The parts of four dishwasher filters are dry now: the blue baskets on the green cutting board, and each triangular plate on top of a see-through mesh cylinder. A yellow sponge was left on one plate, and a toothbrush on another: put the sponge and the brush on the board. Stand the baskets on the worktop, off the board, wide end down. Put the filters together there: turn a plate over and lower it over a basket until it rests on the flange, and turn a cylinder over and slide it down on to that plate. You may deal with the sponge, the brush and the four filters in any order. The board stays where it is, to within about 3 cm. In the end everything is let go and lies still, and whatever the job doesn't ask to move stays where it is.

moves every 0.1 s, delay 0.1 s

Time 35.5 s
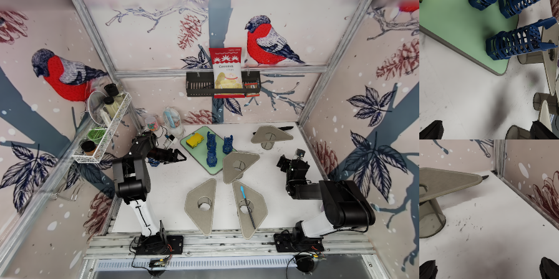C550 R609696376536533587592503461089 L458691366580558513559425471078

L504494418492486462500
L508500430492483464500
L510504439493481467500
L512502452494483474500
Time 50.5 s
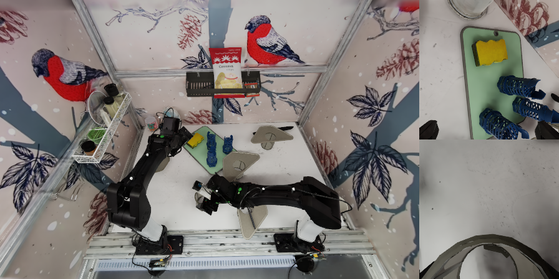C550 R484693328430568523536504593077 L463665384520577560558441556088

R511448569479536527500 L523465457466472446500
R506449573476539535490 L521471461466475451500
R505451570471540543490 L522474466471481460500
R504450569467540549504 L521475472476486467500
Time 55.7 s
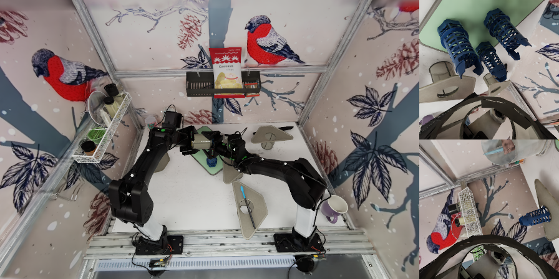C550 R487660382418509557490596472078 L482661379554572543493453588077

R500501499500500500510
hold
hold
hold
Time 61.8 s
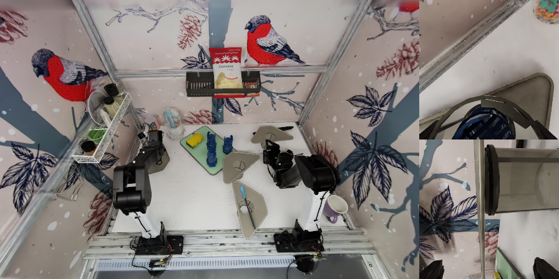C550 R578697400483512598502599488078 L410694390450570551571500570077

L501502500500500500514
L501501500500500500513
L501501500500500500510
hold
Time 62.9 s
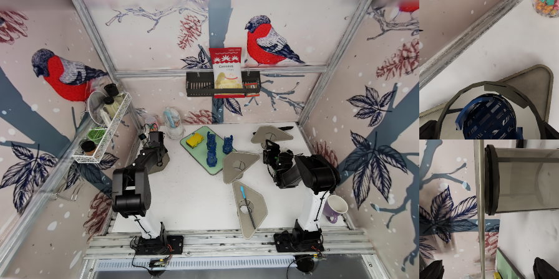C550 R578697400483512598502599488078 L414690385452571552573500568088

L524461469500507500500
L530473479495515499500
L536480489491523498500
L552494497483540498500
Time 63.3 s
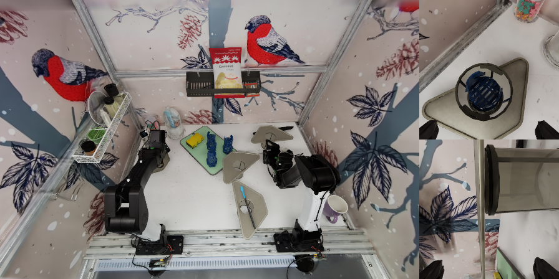C550 R578697400483512598502599488078 L424680379460572556583502556088

L566500502478555498500
L578503503479567498496
L585506501481574497500
L588505498487578494494
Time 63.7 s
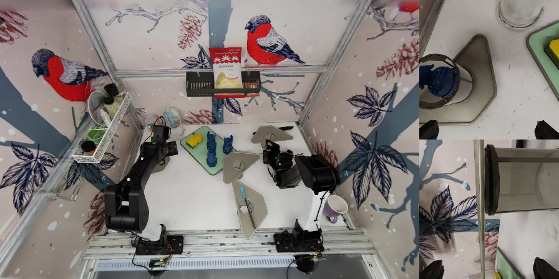C550 R578697400483512598502599488078 L443681382494584554600506501084

L589500497492579492500
L588495496500577489500
L589493495505576486500
L583492492509568483500
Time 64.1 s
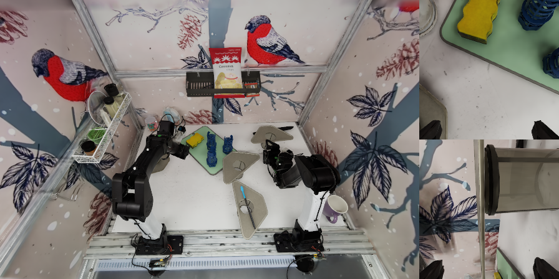C550 R578697400483512598502599488078 L463684383530586542582500443082

L576490492511562481500
L564490493512550482500
L556489496512541483500
L540490496510529487500
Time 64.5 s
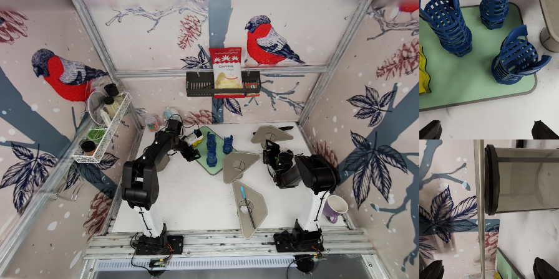C550 R578697400483512598502599488078 L481687383559577524541497409082

L527490498508520490500
L517488499506513492500
L513486499505509493500
L512485499503506493500
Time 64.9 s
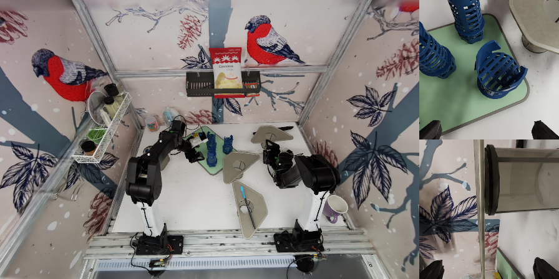C550 R578697400483512598502599488078 L484688383563575521532499405082

L511485499502505493500
L511486498502505493500
L510486498502505493500
L509488498501504494500
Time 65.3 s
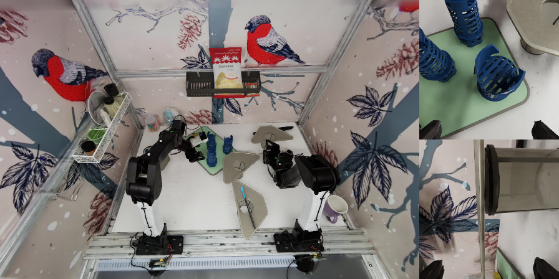C550 R578697400483512598502599488078 L485687383565573521530500405082

L507491498501503496500
L504495498
L502499497
L501500498
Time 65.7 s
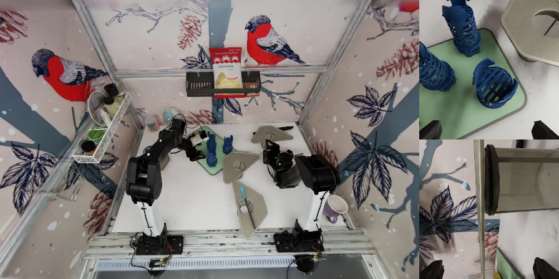C550 R578697400483512598502599488078 L487685383568570520528500404082

hold
hold
hold
hold
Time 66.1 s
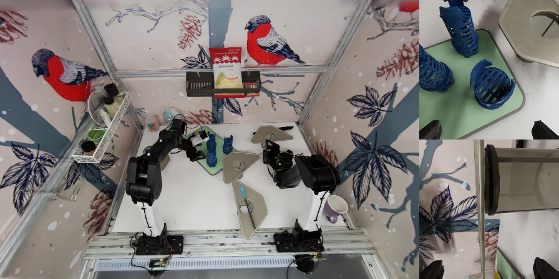C550 R578697400483512598502599488078 L487685382568570519527500404082

hold
L504505502
R499501500 L510510504500501500500
L521520507500503500500
L528530510500504501500
L530535510499505501500
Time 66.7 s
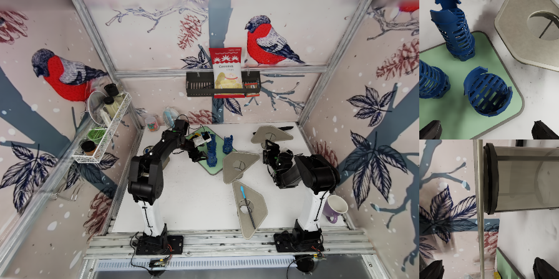C550 R577697400482512598503599488078 L493689382569571515523499403082

L528533510500504501500
L519523510501503500500
L513515509503502500500
L506507509
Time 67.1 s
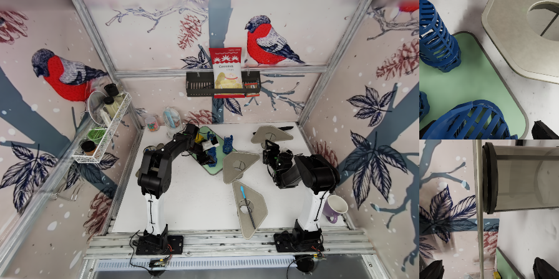C550 R577697400482512598503599488078 L501698383570571510516498401082

L502503507
L501502506
L500503505
L500503505501499500460
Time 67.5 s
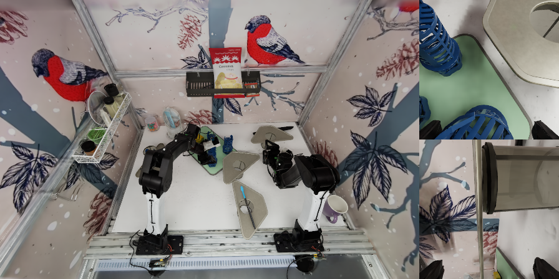C550 R577697400482512598503599488078 L502698384570571510516499401073

L500503504501499500460
L499503504500499501477
L499504502500499501490
L499503502500499501490
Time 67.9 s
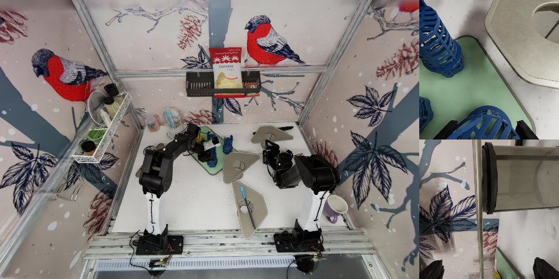C550 R577697400482512598503599488078 L502698385570570511516500401051

L498504500499499501490
L497492496
L496479493
L492471494
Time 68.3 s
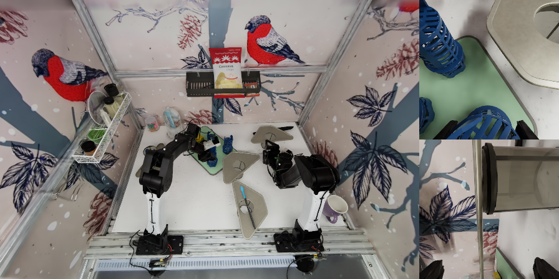C550 R577697400483512598503599488078 L502698384570571511516499401051

L489464495500498501490
L478468487500498500490
L469476476498497500490
L452481466498495500490
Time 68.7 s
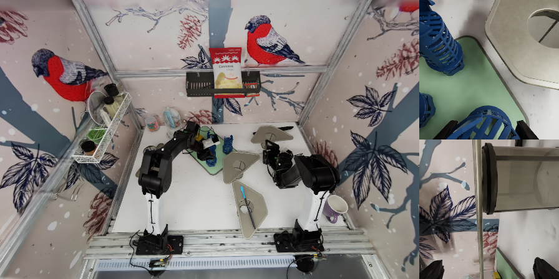C550 R577697400483512598503599488078 L498693383569572511518498402051

L441486459498494499490
L436488456500492498490
L436488457502491497490
L443489461505490497490
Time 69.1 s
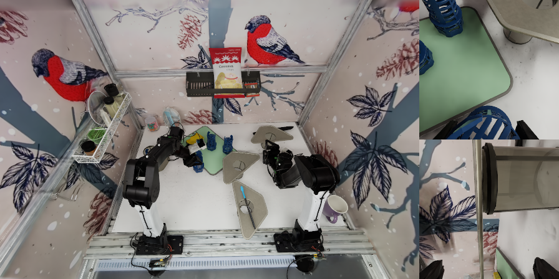C550 R577697400483512598503599488078 L477693371565574517530495405051

L450490466507491497490
L461493472507492497490
L469495476508493497490
L483501484506496497490
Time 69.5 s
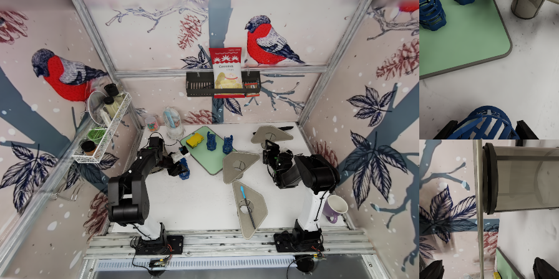C550 R577697400483512598503599488078 L460693362562573529544498410051

L493507489505499498490
L500514495503501497490
L502520497502501497490
L502517499501501497490
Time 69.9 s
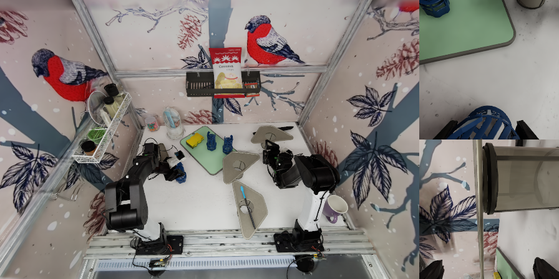C550 R577697400483512598503599488077 L459699360561573530545499411051

L501511502502501497490
L501502502503501497490
L501501498
L501501495
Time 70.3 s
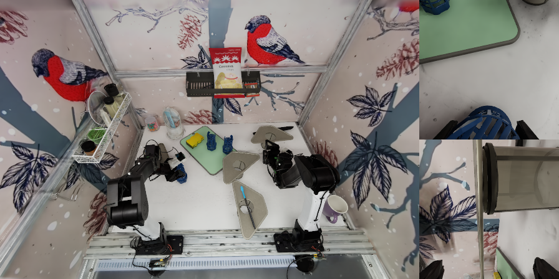C550 R577697400483512598503599488077 L459700362562572532544501410051

L501501494
L501501493
L501501493
L501501493
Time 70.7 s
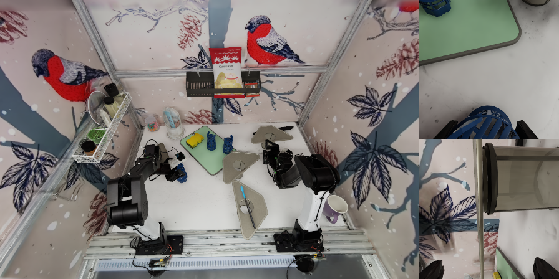C550 R577697400483512598503599488077 L459700362563571532544501410051

L500501494
L500501495499501500539
L500501495498500500539
L500500497499500500525
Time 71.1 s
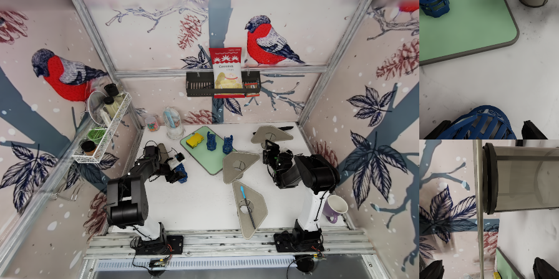C550 R577697400483512598503599488077 L459701361564570531544500410088

L499497501
L499496503
L499496503
L499496503
L499497503
L499497503
L499498503
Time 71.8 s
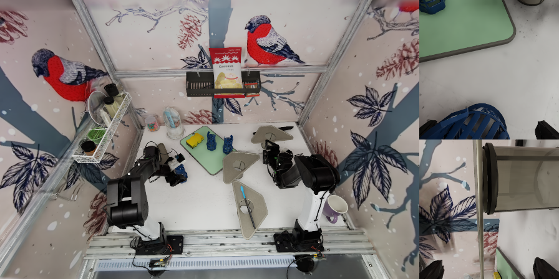C550 R577697400483512598503599488077 L459701360564570531544499410088

L499498503
L500498502
L500498502
L500498502
L500499501
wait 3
R501504507498500500500 L496493495498498500500
R502509514496500500500 L492487489497495500500
R501509525496500500500 L481473487497490500500
R500509531496500500500 L473463485497487500500
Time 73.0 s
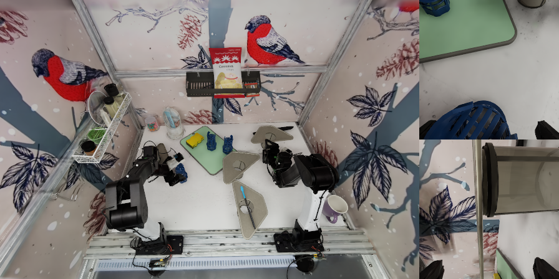C550 R577698404483512598503599488077 L457696359563570534547501412088

R498506531497499500500 L470463484497486500500
R497505529497499500500 L472468481497488499500
R498502521498499500500 L482473484489482494500
R499499514499500500500 L490475489482476488500
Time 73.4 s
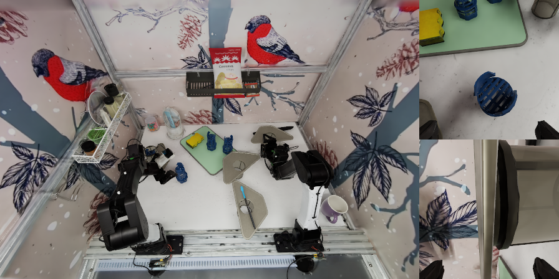C550 R576697414483511598503599489077 L446682356556570545563501422088

R500501506 L497467499474465481500
R500503503 L498461507469456476500
R500503503 L497460514466449472500
R501503503 L497464517465446469500
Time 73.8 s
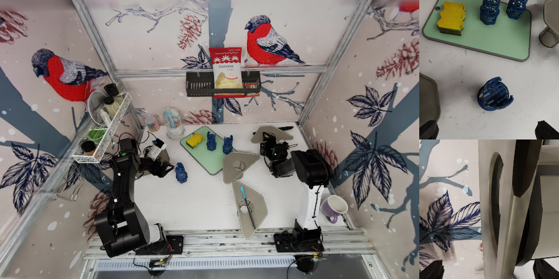C550 R576696414483511598503599490077 L444668359551569551582477448088

R500503503498500500460 L498467518465445466500
R500503502498500500460 L497468520467444465500
R501503500498500500460 L497468522470445464500
R501503500499500500462 L497466522473446464500
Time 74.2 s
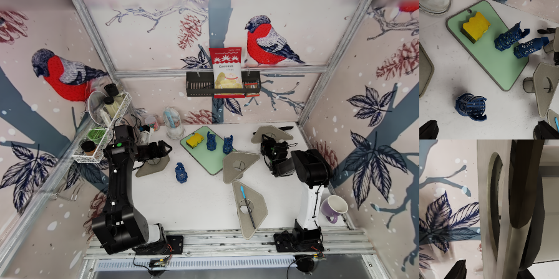C550 R576697415483513598503599488019 L443651366544568559580440509088

R500501500500500500470 L496467524478451465500
R500499500500500500493 L495469526483456467500
R501499500500500500495 L494478522486464472500
R500499500500500500495 L495485519488470476500
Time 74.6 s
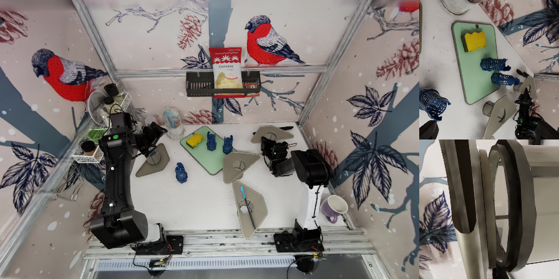C550 R576697415483513598503599488005 L443640371539564566552425541088

R500499500500500500495 L496495514491479483500
L497502511493486488500
R501484499502500500495 L498506510495492493500
R500468499503500501495 L498506509497495497500
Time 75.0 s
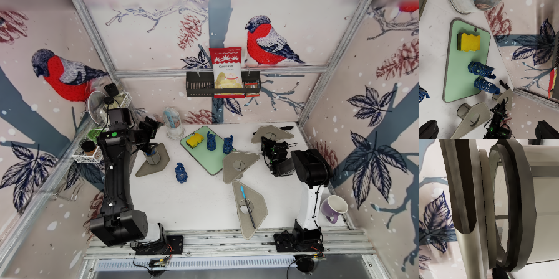C550 R576697415483513598503599487005 L442637372538563568533422554088

R502452499504501500495 L498506509498497499500
R502437499506502500495 L498506509
R505420501515507501495 L499505509
R507412503522511502495 L499502507
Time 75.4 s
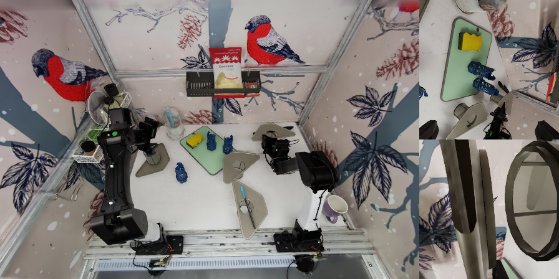C550 R577684415485510598502600491005 L442639374537564567530423557088

R501424495523516503495 L499499504
R495435486522520504495 L500498501
R477442473520521501495
R464447464519521497495
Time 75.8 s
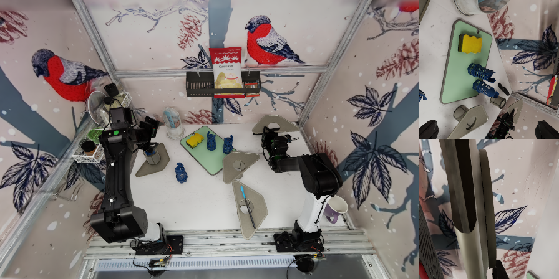C550 R572673414498498600501600502005 L441639375536564568531423556088

R452448459516518489495
R447447459514517482495
R444463463506516467495
R442477467500515456495
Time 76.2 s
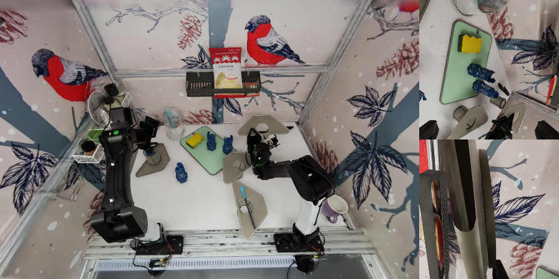C550 R548666402504489599520597510005 L441639375536564568531423556088

R441480472497516443495
R441486475494517434495
R448495479491517426495
R454500481489517423495
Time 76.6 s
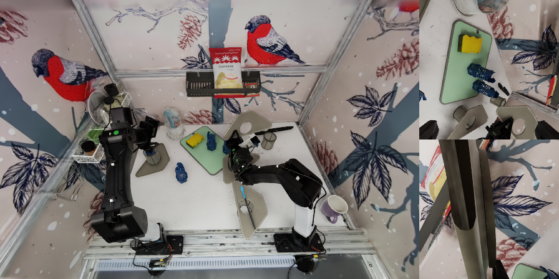C550 R523659392507487599575566504005 L441639375536564568531423556088

R464504483488515422495
R469508484487513422495
R473512483487509421495
R475514483487507421495
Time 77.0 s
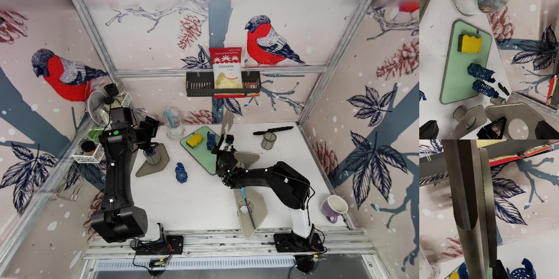C550 R512660387509491599599507492005 L441639375536564568531423556088

R476516482488503421495
R477517482488501422495
R475517480490497424495
R472518479491494426495
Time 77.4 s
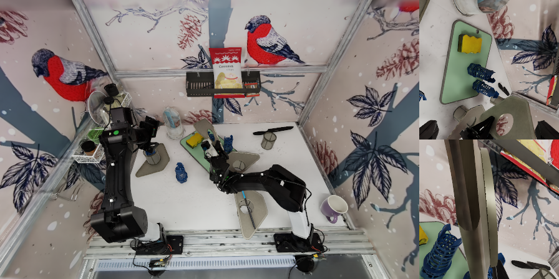C550 R504666381504499600576435496005 L441639375536564568531423556088

R463516476494489432495
R455514474496485438495
R443508471498482452495
R434504469500480464495
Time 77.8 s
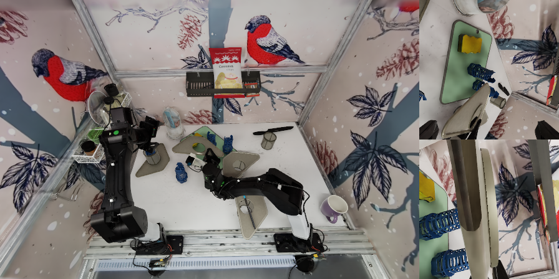C550 R489672372490507599517402509005 L441639375536564568531423556088

R436502472501482477495
R443504476501484485495
R461507486502490492495
R475508493502494497495
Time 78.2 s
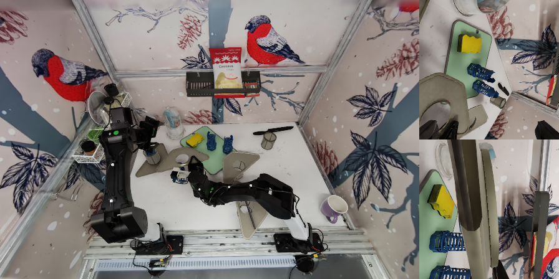C550 R472674365476510597499400510005 L442639374536564568531423556088

R488510497501497499495
R493509499501499500495
R495501498
R496496498501499504495
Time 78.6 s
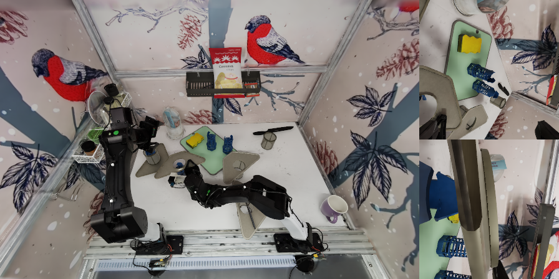C550 R471680365476512596492401510005 L442639374536564568531423556088

R496492498501499505495
R496491498501499506495
R496491498501499506495
R496491498501499506495
R496491498501499506495
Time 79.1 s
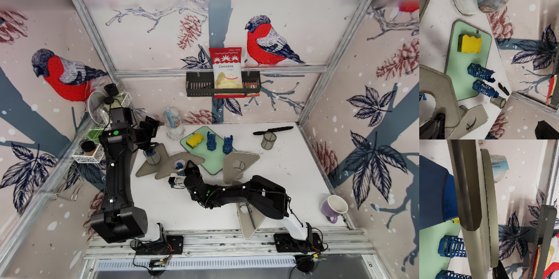C550 R470680365475512596492401510005 L442639374536564568531423556088

R497491499501499505495
R498493499501500504495
R499494500501500503495
R500495500
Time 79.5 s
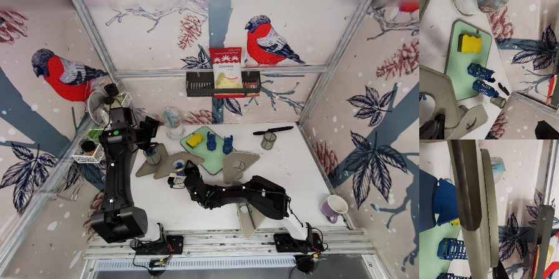C550 R470679364474510596495401509005 L442639374536564568531423556088

R500497500
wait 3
R500500506501501502495
R498500511501502503495
R500516510
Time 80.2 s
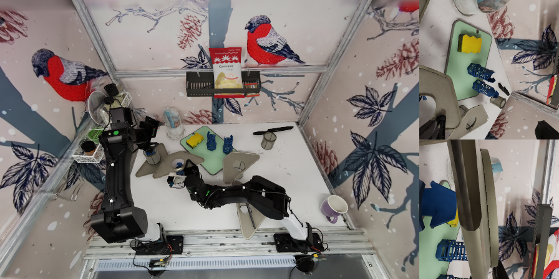C550 R469677365474508596498400508005 L442639374536564568531423556088

R503536507500501499495
R505550505499501497495
R506555504498501496495
R507553504498501496495
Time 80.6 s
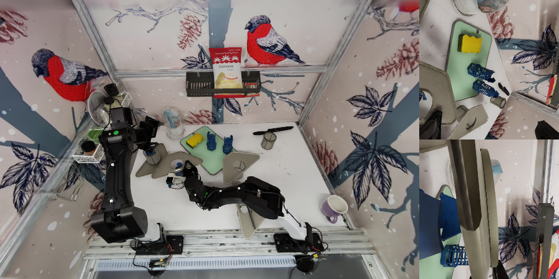C550 R467685365474507596500400508005 L442639374536564568531423556088

R507548504499501497495
R504544502
R502543499500500499495
R503541499499500498495
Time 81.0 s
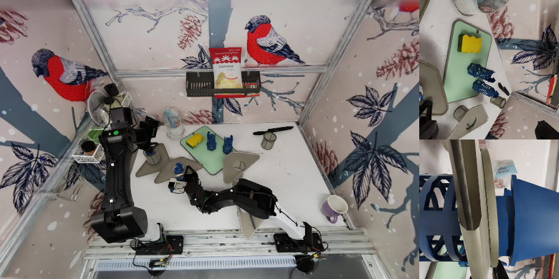C550 R467697365474508596499400508005 L442639374536564568531423556088

R505538500
R505529502499500498495
R506524502
R505517502
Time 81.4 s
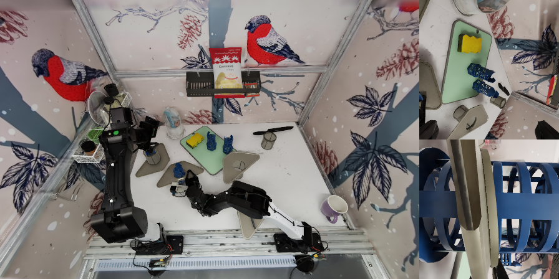C550 R467705365474509596498400508005 L442639374536564568531423556088

R505514502
R505513502
R505513502499500497495
R505514502499500497495
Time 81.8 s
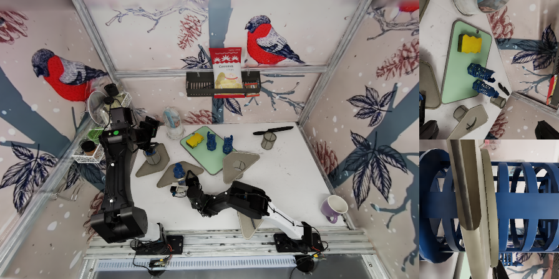C550 R467705365474508596499400508005 L442639374536564568531423556088

R505514502499500496495
R505514501499500496495
R504511500499500497495
R504507500
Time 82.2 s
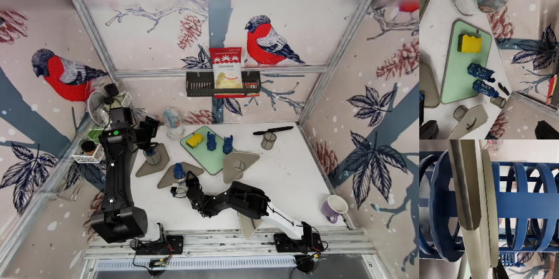C550 R468707364473509596498400509005 L442639374536564568531423556088

R503503501
R502501501
R501501501
R501501501
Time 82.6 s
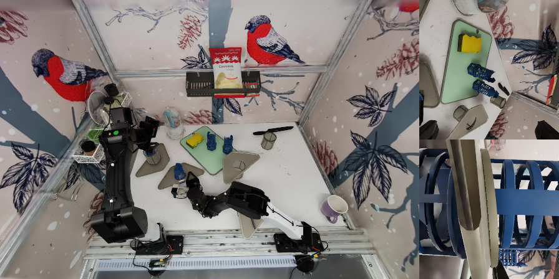C550 R468708364473509596497400509005 L442639374536564568531423556088

R501501501
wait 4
R501501500500501499540
R501501500500501499540
R501501500500501499529
hold
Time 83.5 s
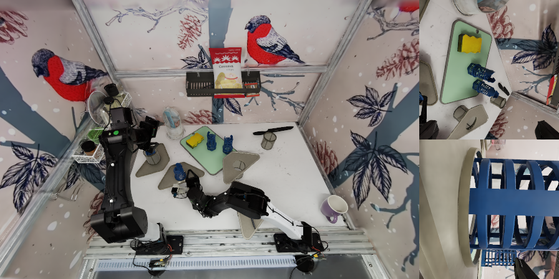C550 R468708364473509596497400509044 L442639374536564568531423556088

hold
hold
hold
R501493493500498501500
